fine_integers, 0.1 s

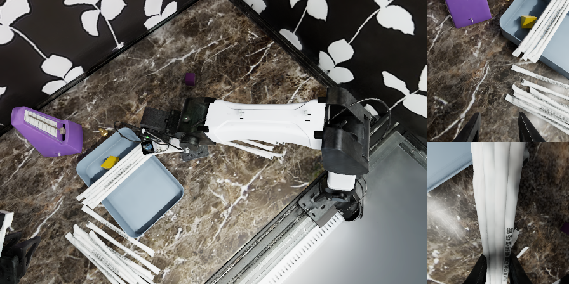R 339 -85 92, 22 -7 -97, 86 -45 23, 27. L 384 345 141, 34 -45 -82, -78 -62 1, 43. Camera 138 13 781, 22 -20 -96, -65 -76 0
33854,-8506,9160,25221,15331,2305,2732,38354,34462,14070,24935,-12001,7660,4296

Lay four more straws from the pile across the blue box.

34610,-4926,10107,24062,16125,3190,2506,38367,34464,14099,24936,-12008,7665,4322
